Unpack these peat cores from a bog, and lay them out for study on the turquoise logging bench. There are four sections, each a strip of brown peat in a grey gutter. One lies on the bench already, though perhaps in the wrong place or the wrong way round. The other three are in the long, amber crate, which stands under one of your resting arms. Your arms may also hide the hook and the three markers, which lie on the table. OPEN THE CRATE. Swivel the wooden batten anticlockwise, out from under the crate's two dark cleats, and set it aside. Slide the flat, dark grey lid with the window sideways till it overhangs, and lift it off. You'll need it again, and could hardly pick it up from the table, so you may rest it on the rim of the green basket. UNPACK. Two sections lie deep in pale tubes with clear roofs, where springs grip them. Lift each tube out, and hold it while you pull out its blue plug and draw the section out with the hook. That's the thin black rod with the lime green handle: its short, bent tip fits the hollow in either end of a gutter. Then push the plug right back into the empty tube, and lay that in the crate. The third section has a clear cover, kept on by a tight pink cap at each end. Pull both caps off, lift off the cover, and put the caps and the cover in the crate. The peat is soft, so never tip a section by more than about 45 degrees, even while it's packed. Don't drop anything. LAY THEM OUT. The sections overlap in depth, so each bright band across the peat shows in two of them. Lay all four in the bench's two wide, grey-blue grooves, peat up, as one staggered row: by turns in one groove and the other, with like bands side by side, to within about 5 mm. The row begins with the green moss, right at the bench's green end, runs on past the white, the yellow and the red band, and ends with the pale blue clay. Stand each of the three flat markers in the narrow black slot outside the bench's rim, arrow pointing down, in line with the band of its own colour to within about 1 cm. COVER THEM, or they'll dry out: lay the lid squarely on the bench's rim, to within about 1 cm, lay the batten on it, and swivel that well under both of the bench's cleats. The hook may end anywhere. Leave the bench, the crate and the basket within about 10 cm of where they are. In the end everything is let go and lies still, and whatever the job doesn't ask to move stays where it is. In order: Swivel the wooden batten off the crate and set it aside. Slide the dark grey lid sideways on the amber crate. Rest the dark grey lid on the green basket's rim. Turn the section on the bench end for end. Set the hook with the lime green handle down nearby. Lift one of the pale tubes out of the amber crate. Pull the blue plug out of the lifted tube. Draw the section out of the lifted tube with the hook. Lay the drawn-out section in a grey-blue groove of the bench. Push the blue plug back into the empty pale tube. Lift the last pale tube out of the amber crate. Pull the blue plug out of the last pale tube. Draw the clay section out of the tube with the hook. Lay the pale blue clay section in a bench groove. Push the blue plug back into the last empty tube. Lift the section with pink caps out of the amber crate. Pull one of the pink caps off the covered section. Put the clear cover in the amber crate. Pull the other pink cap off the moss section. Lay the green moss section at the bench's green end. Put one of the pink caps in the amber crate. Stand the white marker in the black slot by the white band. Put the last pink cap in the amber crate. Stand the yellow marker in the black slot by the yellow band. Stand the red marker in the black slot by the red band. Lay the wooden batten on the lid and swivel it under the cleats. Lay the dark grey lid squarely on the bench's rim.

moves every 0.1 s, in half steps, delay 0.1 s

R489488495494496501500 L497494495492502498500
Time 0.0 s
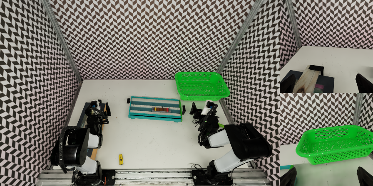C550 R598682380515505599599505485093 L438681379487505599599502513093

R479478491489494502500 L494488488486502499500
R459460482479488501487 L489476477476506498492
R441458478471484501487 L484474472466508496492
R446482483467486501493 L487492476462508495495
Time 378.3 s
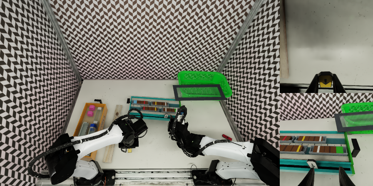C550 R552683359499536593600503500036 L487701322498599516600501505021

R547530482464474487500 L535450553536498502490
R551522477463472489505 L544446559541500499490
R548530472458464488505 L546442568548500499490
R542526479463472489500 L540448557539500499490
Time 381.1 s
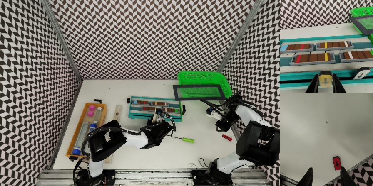C550 R624700346502600501571497571040 L527690364509531595599507489021

R554514478478478480500 L501474513508496492490
R549512485482480481500 L501476513508496494490
R550514489484484482500 L499480512506496493490
R544516490485486484500 L500482510505496495490
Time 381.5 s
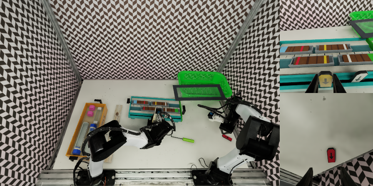C550 R632704344515599491561498579040 L527688365509529595599504490021

R531512491488492491500 L503486507503498495490
R521514490491494494500 L503490505
R513518489490496498500 L505492503
R509520486492498500500 L503492503
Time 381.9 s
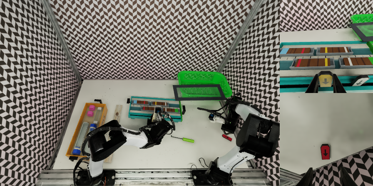C550 R636705344521597490558496582040 L527687366508527596600503491021

R508524483490498500500 L504494501
R506526483490500500500 L504494501
R506524485492500500500 L504496501
R506520485491500502500 L502496500
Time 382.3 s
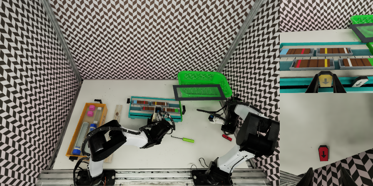C550 R637708344523597489557496582040 L527687366508527596600502491021

R503514486493500503500
R501510486493500503500
R500508484493500504500
R498508481493502504500
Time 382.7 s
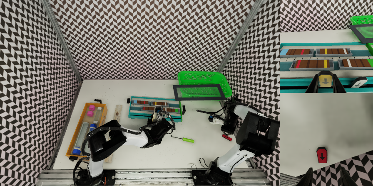C550 R638709345524597489556496583040 L527687366508527596600502491021

R498506483493502504500
R498506483493502504500
R495504486493500504500
R494502488495500503500
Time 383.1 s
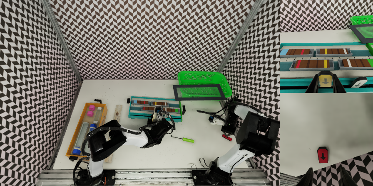C550 R638710344523597488556497582040 L527687366508527596600502491021

R496500493
R497500495
hold
hold
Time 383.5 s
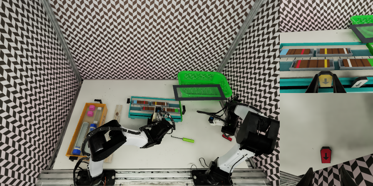C550 R638710342522596486556499583040 L527687366508527596600502491021

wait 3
R502510500 L502506500
R504522499500502500500 L502512500
R506536501 L502518500
R508542508 L502520500
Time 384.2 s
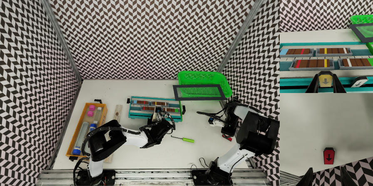C550 R637712341521596484557501582040 L527687366509527596600502490021

R507540512 L502524500
R508532516507500497500 L500528500
R508526516507500497500 L500534500
R508518516507500497500 L499532498
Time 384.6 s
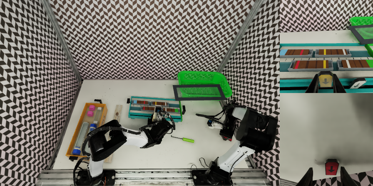C550 R637717340520596483557503582040 L528686367509526596600501491021

R507512514505500497500 L499534498
R507506514 L497534497
R506504512 L497536497
R504504511 L497536497
